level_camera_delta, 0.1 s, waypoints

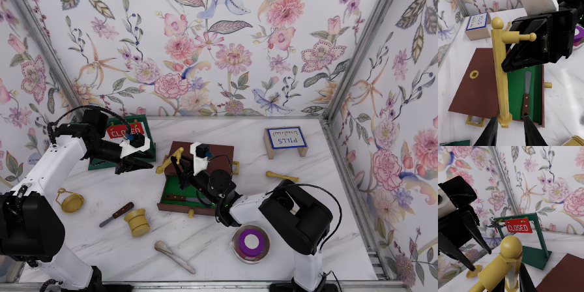R -134 641 487, -74 -16 65, 58 34 74, 15. L -215 641 475, 81 57 13, 6 15 -99, 29. Camera 865, 0 77 64, 100 0 0

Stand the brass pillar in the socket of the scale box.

R514498534497503485485 L500465474499499501501
